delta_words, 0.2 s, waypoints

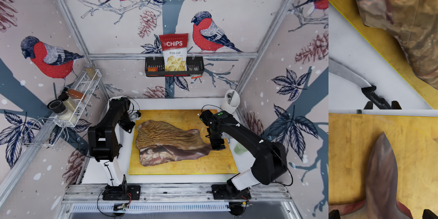R 300 735 366, 27 96 3, 5 2 -100, 84. L -238 754 455, 1 100 -8, 78 -6 -62, 17. Camera 876, -1 76 65, 100 1 0

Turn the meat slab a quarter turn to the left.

R right 7 down 40 away 2 tipnear 1 cw 1 open 1 L right 59 up 2 away 52 tipaway 5 cw 22 tipright 5 close 13
